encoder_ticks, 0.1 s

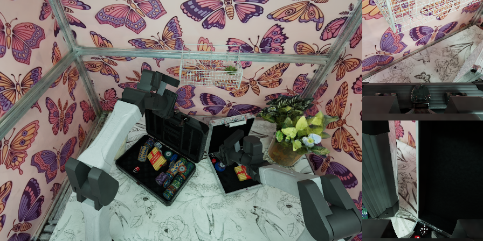R joints 16 100 51 22 -25 -14, 424 -113 86, 65 63 -41, 71 -71 3, 27. L joints -19 113 126 -53 12 9, 473 117 281, 64 -43 -63, -55 -83 1, 19. Camera -82 47 822, 69 3 -72, 5 -100 2
2234,3189,2634,2294,1762,1890,27,1836,3337,3484,1444,2184,2154,19

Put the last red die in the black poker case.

2232,3228,2654,2235,1714,1849,28,1836,3337,3484,1444,2184,2154,0
